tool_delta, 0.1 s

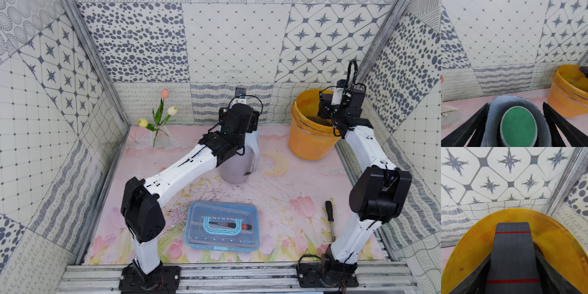R 450 590 710, 10 40 91, 99 0 -11, 53. L 72 515 589, 15 22 96, 99 -1 -15, 78. Camera 885, 0 77 63, 100 0 0

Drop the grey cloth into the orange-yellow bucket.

R508506501497503502488 L501474499534500493486
